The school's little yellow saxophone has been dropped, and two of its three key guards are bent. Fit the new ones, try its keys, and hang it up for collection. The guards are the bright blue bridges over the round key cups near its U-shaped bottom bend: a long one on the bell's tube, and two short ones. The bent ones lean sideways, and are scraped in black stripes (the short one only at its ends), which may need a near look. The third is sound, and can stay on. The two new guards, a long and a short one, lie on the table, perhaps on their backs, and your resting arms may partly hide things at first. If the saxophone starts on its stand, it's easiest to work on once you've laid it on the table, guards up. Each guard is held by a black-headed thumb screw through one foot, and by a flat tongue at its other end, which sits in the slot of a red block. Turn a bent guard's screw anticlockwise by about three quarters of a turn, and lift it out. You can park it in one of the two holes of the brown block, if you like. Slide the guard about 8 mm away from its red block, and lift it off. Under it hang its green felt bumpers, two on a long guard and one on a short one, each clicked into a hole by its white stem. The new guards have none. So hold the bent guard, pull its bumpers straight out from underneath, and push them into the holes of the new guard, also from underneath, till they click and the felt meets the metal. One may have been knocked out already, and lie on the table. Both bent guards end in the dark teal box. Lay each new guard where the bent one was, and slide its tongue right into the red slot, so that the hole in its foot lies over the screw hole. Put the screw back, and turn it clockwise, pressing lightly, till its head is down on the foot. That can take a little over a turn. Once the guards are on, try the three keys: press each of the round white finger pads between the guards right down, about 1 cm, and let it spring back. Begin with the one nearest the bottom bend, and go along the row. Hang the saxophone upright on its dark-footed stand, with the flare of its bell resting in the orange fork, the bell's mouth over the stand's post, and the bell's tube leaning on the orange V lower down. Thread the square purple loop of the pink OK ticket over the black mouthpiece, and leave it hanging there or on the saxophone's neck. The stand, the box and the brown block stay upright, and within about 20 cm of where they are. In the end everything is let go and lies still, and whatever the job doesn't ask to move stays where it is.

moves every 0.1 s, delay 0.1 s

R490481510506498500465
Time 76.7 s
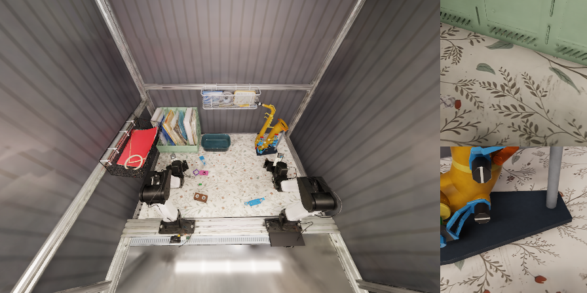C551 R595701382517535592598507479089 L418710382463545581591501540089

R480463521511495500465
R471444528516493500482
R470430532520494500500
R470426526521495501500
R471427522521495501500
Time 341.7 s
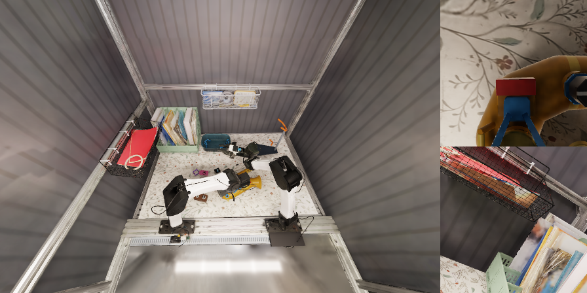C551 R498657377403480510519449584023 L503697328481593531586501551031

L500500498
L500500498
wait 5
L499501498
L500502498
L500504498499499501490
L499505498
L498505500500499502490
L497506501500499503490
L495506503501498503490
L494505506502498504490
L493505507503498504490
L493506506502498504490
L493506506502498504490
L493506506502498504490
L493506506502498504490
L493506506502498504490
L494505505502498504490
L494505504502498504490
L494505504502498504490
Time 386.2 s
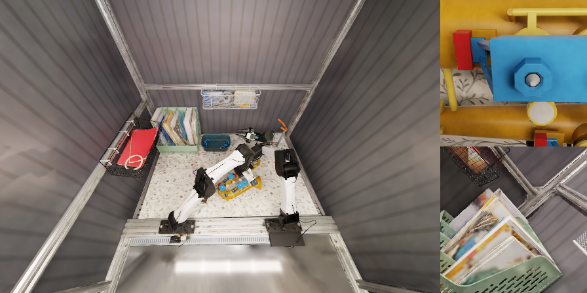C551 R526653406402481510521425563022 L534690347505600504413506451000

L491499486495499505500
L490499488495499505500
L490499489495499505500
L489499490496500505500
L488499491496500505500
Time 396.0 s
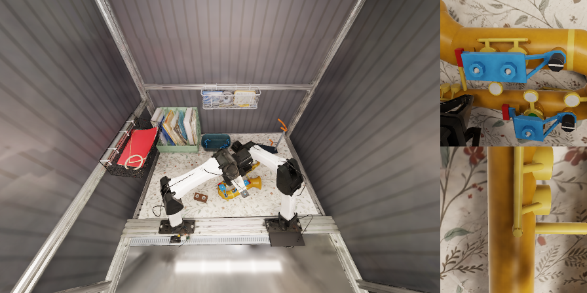C551 R536702359500600500551501414050 L522665327526596513413529459000

hold
R499512500500501500500
R498520501
R498521502
R496520505
R495520507502501502500
R496521506
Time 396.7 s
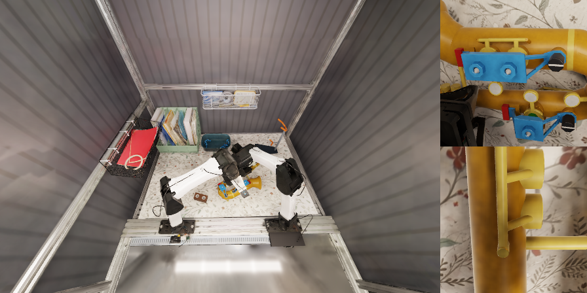C551 R537706358500600500551500414050 L522665327526596513413529459000

R496519506
R496517506
R496517505
R497519504
R497520503
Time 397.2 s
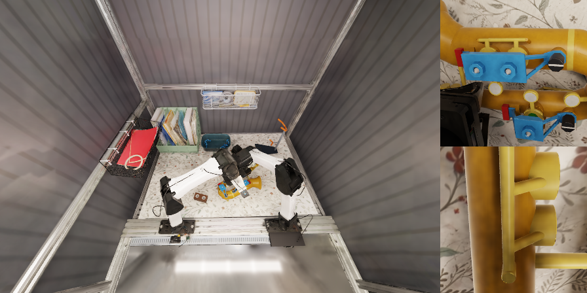C551 R536710359499600501550502414050 L522665327526596513413529459000

R498520503
R498517503
R498514503
R498512503
R498511503
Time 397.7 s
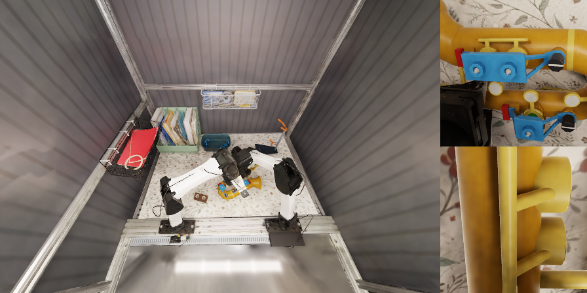C551 R536713359499600502550502413050 L522665327526596513413529459000

R499511502
R499509501
R499505501
hold
hold
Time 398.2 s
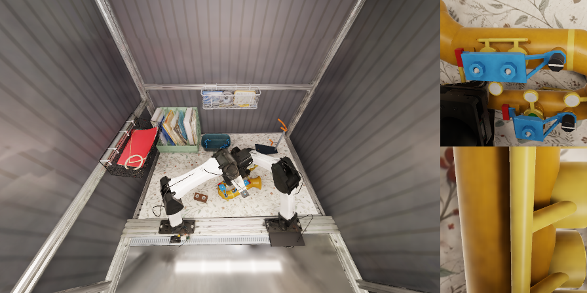C551 R535715359499600501550501413050 L522665327526596513413529459000

hold
hold
R501500499500500500460
R500500499500500500460
R500500500500500500469
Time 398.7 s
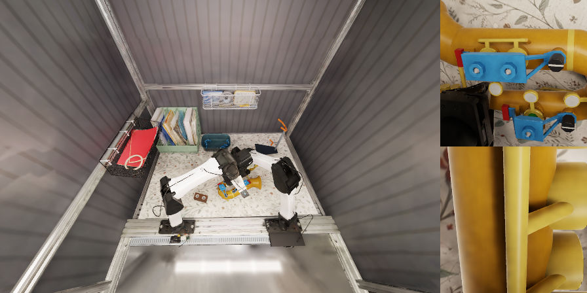C551 R536715359499600501550501413032 L522665327526596513413529459000

R500500501500500500470
R500500501500500500470
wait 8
R500493500 L500499500500500500540
R500486500 L500500500500500500540
R501472502 L500500500500500500540
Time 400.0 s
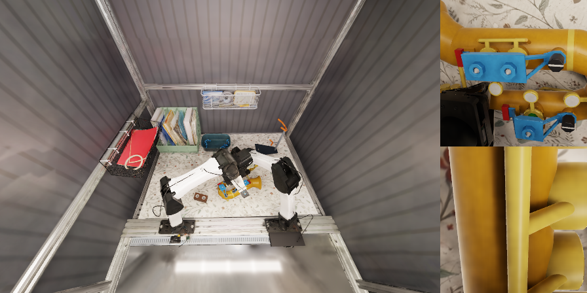C551 R536715359499600501550501413032 L522665327526596513413529459026

R501458503501500501490 L500499500500500500522
R501446509507496502490 L500499500500500500514
R500440514512492503490 L500499500
R502447511511491503490
R502443516515488505490
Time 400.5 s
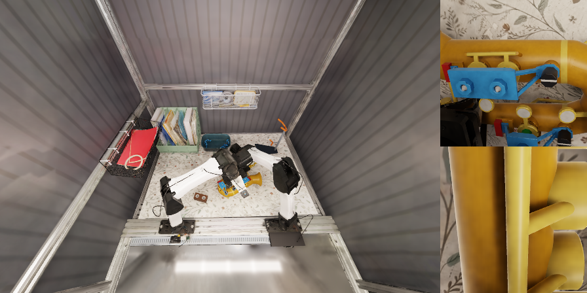C551 R535709362501600504553503415032 L522665327525596513413529459059

R501441522519486506490
R500442528523483507490
R498442534527482507490
R497444537529482507490
R498447537530482505490
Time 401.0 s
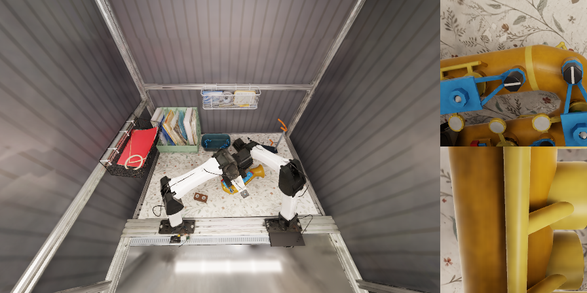C551 R536698369496598519566517427032 L522665327525596513413528459059

R500451536530483503490
R500451536531483502490
R500450535531485502490 L496507512500494501500
R500448534531487502490 L491516524498489502500
R499446533531489503490 L487523532498485503500
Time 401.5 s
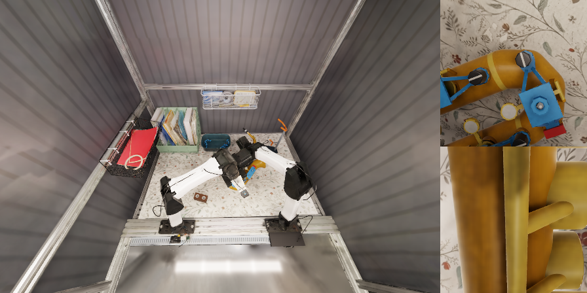C551 R538694378492592538579529446032 L521666328525596513414528458059

R500445532531490503490 L483529536497483503500
R501443532531491502490 L482531533496482503500
R501441532531492502490 L483529531497483502500
R501438532533493501490 L482528530497483502500
R502436532534493501490 L481529529497483502500
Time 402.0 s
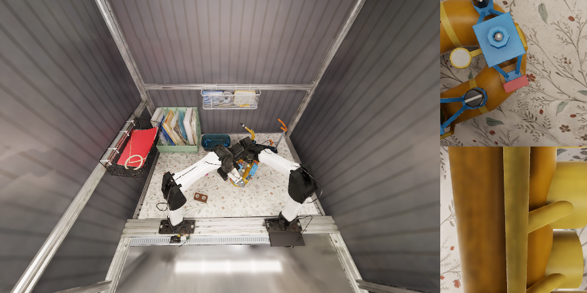C551 R539691383489585552586535463032 L514675342518598514423522440059

R505436533534494500490 L480529528497483502500
R508435534535495498490 L478530527496482502500
R511434535537497497490 L476531526496482502500
R513433533537498496490 L475530524496483502500
R515430532537499495490 L473530522496483502500
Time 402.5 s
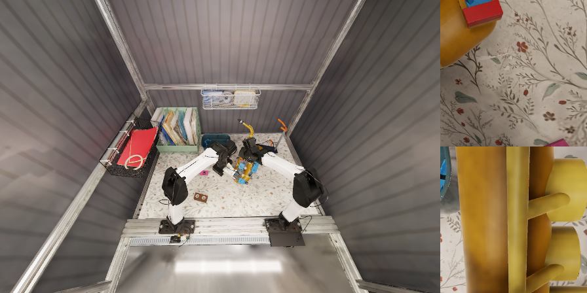C551 R540687387484575565590538478032 L505685353511599512437517424059

R514434529533500497490 L483521514498488501500
R515432527533501497490 L481522513497487501500
R514430524533501497490 L480523513497487501500
R516427522535501496490 L472529515496484502500
R513429520532501498490 L478524511497487502500
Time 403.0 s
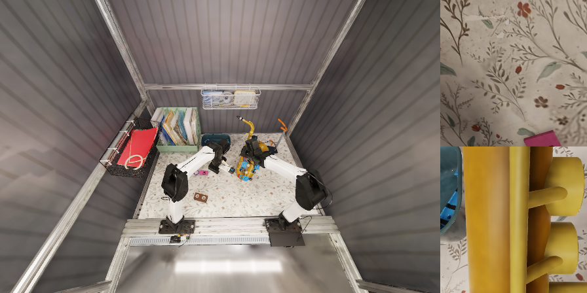C551 R543683391487564576594533489032 L496693360508599510450513415059

R514426519533501498490 L477524510497487501500
R510428517529502501490 L487516506498491501500
R507429515527502503490 L491513502498494501500
R508425515529502503490 L487516505498492501500
R506426514528502504490 L488514503498493501500
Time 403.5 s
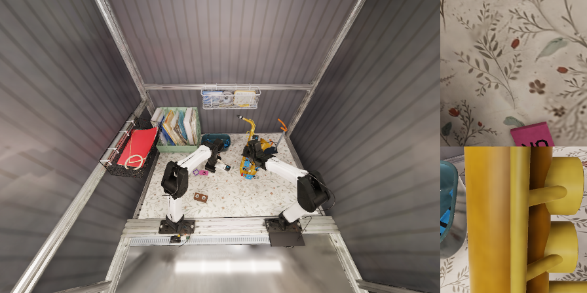C551 R547681393490557582597525494032 L489698364505600508460510409059

R505427513526502505490 L489512502498494501500
R504429512525502506490 L495509499498496501500
R508423511529502505490 L486516501497492501500
R508424511528502505490 L486515500497492501500
R507425511527502506490 L487514500497493501500
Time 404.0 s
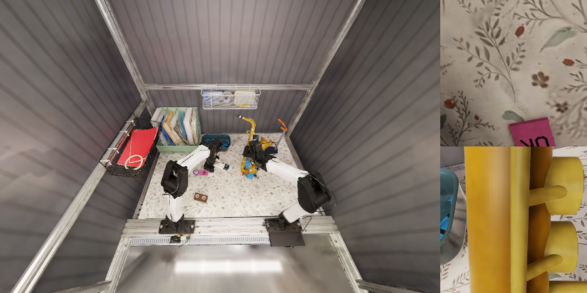C551 R548680394491553584597523497032 L486701366504600508465509407059

R505426512526503507490 L494510498498496501500
R503429511525502507490 L498507497
R507424509529502504490 L487515500497493501500
R507424509528502505490 L487515500497493501500
R506427509526503506490 L489513499497494501500
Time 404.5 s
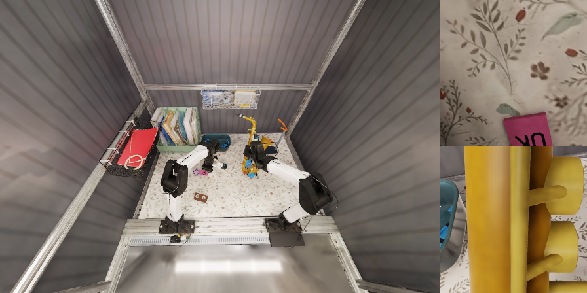C551 R550677394491548587598520498032 L483703367503600506470507405059

R508430509527502504490 L485514502498493501500
R512431507529503501490 L477519503497489501500
R517428504532503499490 L466527504496485502500
R514429504529503501490 L473522503496487501500
R513424504530503501490 L477520503497488501500
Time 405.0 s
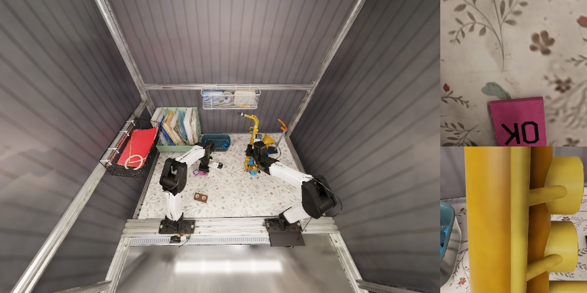C551 R553673394494539592599515500032 L474710368501600503482503402059

R508427504528502503490 L488512502499493500500
R514424501532503500490 L494508499499496500500
R522421498535505497490 L497506497
R520424499532505499490 L498504497
R514426500529504502490 L498504497
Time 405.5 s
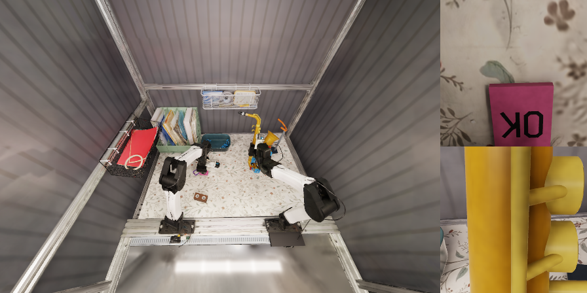C551 R558668394498527596600506500032 L470712370500600502488502401059

R510427510528503503490 L498505497
R510430517528502502490 L498504497
R512434520527502502490 L498503498
R507439522524501503490
R500439520523499504490
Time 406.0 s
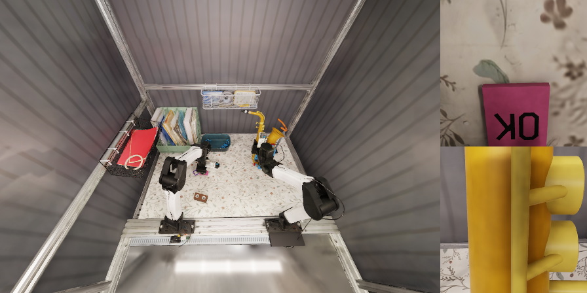C551 R563665398504519598600500496032 L469713369500600501490501401059

R496434519523498505490
R496432516523497506490
R497433515523498506490
R498436514522498506490
R497438514522498505490
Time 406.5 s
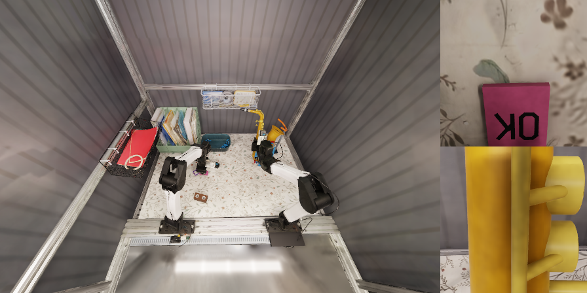C551 R564665404504517598600499496032 L469714369500600501490501401059

R497439514521498505490
R497437511522498505490
R497436508522498506490
R497435505522498506490
R497436505522498506490
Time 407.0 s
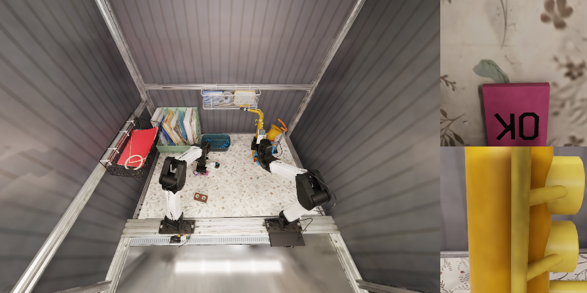C551 R564665406504518598600498496032 L469714369500600501490501401059

R498436505522498506490
R498436505522498506490
R498439504521499506490
R499447502519499505490
R501452500517501504490
R502454500517501504490
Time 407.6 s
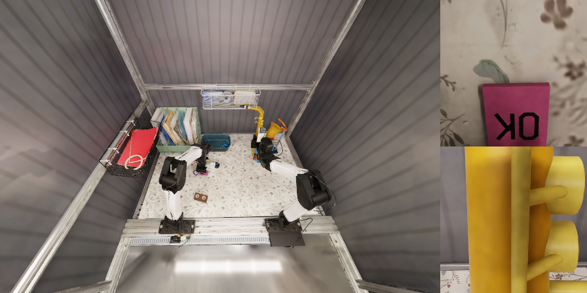C551 R563661407501513599600500499032 L469714369500600501490501401059

R503457499516502504490
R503473497510501504490
R502490497504501503490
R500504499
R499511500
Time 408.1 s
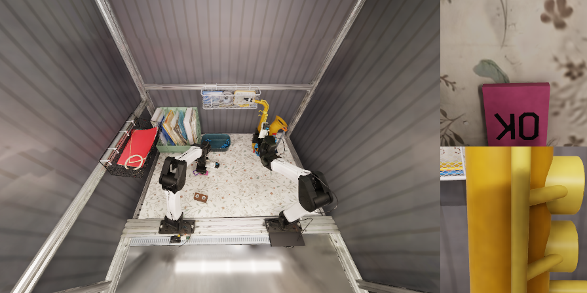C551 R564646408503496600600503497032 L469714369500600501490501401059

R498512500497499500490
R498512500497499500490
R499511509501498500490
R500510519505498499490
R502511527505498499490
R503511532503498498490
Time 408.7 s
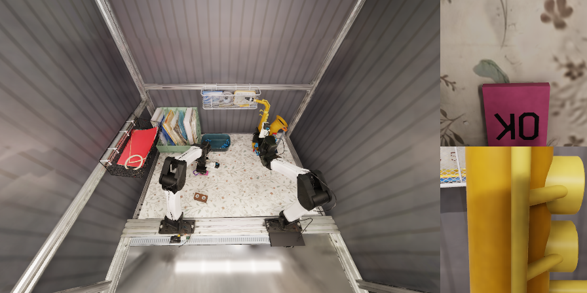C551 R565647410504494600600505497032 L469714369500600501490501401059

R503504531502497499490
R504494530504497500490
R507493527504497501490
R509500526503497502490
R510509521502497503490
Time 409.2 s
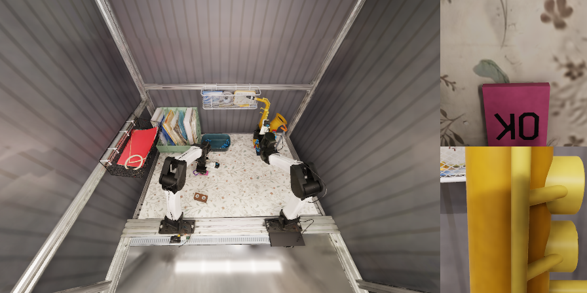C551 R569650420504492600600505496032 L469714369500600501490501401059

R510514517501497503490
R508516513500497503490
R508514510501497503490
R507513507502497504490
R508516506502497504490
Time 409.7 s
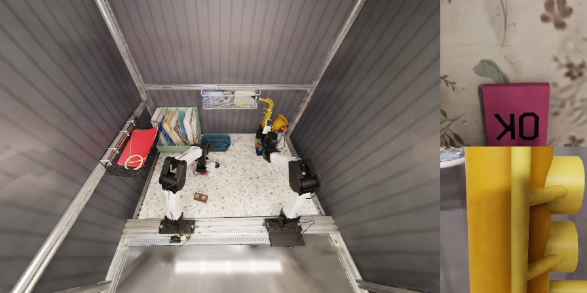C551 R575654425504493600600508496032 L469714369500600501490501401059

R507520504501497503490
R506525503500497502490
R503526502499497501490
R500526502498497501490
R498523502498497501490
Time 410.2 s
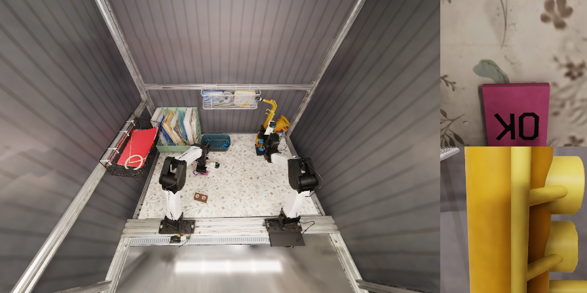C551 R579657426504490599599512497032 L469714369500600501490501401059

R497521501
R498521501
R499524501
R499525502
R499522502
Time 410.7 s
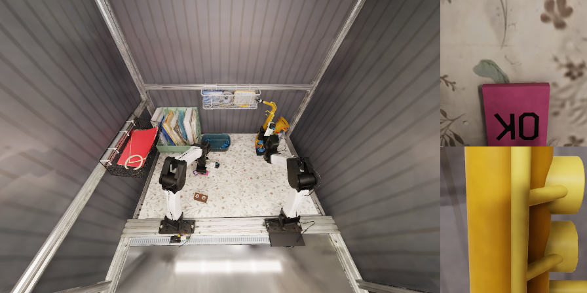C551 R578660426503490599599513498032 L469714369500600501490501401059

R499519501
R498515500
R499514500
R499515501
R499515501
